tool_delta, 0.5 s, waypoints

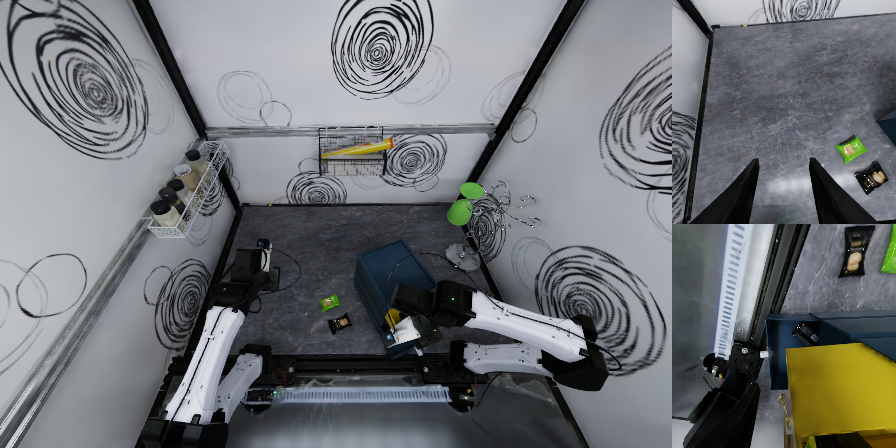R 219 717 199, -6 100 3, -36 -5 93, 51. L -216 685 370, 4 77 64, 100 1 -7, 53. Camera 893, 0 76 65, 100 0 0

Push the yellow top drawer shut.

R459503465491499500501 L500500500500500500501
